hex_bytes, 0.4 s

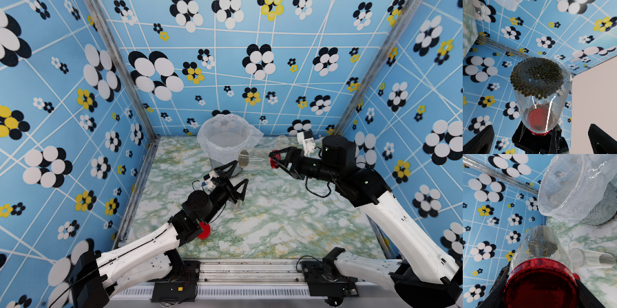R 147 492 380, -75 37 55, 51 85 14, 62. L 27 539 360, 63 -12 77, -40 -89 19, 92. Camera 881, 0 77 64, 100 0 0

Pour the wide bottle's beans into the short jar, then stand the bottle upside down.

7F480D80C7F67F0802C647F482E9927F781E7FF013
